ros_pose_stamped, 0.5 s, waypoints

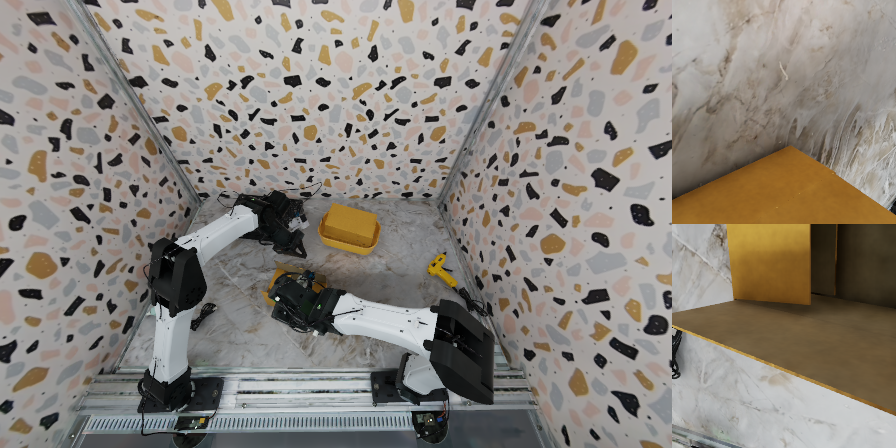R 174 41 124, 27 54 -80, -24 -77 -59, 0. L 364 -8 123, -15 -59 -79, -31 -73 61, 0. Camera -62 -91 791, 64 -3 -77, -3 -100 2
right_pose: {position: {x: 0.1737, y: 0.0413, z: 0.1243}, orientation: {x: -0.935, y: 0.158, z: -0.095, w: 0.302}}
right_gripper: {position: 0.0000}
left_pose: {position: {x: 0.3636, y: -0.0076, z: 0.1231}, orientation: {x: 0.930, y: -0.175, z: -0.022, w: 0.323}}
left_gripper: {position: 0.0000}

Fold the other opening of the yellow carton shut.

right_pose: {position: {x: 0.1873, y: 0.0430, z: 0.1075}, orientation: {x: -0.936, y: 0.156, z: -0.093, w: 0.302}}
left_pose: {position: {x: 0.3445, y: -0.0094, z: 0.1065}, orientation: {x: 0.929, y: -0.177, z: -0.023, w: 0.324}}
